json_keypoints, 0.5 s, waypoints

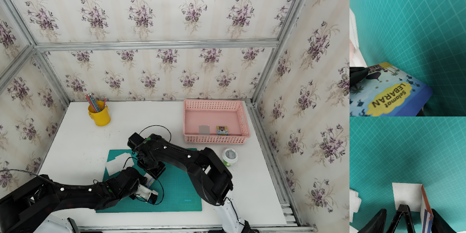R 262 26 56, 6 8 -99, -60 -79 -10, 56. L 238 59 17, 55 -41 -72, -57 44 -69, 3. Camera -115 -77 881, 64 0 -76, -1 -100 0
{"right": {"points": [254.4, 16.2, 175.1, 284.6, 56.4, 59.7, 238.7, -3.6, 51.8]}, "left": {"points": [172.1, 108.4, 104.2, 231.8, 63.9, 9.4, 245.0, 53.8, 25.2]}}

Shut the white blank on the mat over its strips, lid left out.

{"right": {"points": [255.5, 18.0, 173.7, 285.3, 58.7, 58.3, 240.0, -2.4, 50.4]}, "left": {"points": [173.2, 109.6, 129.7, 231.3, 65.0, 34.0, 244.6, 54.8, 49.5]}}
